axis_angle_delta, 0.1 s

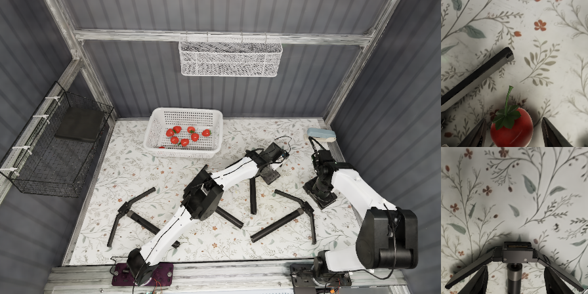R 253 -330 85, 7 -15 -99, -88 -48 1, 58. L 405 -180 24, 33 -40 -85, -83 -55 -7, 58. Camera -122 60 912, 60 -2 -80, 0 -100 2

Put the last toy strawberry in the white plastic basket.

right position: 0.0 0.0 0.0; gripper: 5.8
left position: -0.1 0.2 -0.3; rotation: 0.83 0.56 -0.04 0.6; gripper: 5.9
